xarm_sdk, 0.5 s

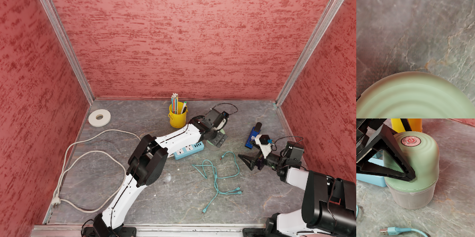R 327 -260 122, 65 69 -32, 73 -69 -2, 95. L 426 -135 95, 46 -43 -77, -70 -71 -2, 85. Camera -127 56 885, 64 -1 -77, 0 -100 1
right.set_servo_cartesian([327.2, -259.9, 122.5, -176.2, -71.2, 43.0])
right.set_gripper_position(846)
left.set_servo_cartesian([425.8, -134.9, 95.3, -178.5, -39.2, -45.7])
left.set_gripper_position(758)

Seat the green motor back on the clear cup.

right.set_servo_cartesian([327.2, -259.9, 122.6, -176.3, -71.1, 43.0])
right.set_gripper_position(850)
left.set_servo_cartesian([427.3, -135.3, 104.1, -178.0, -42.2, -45.5])
left.set_gripper_position(704)
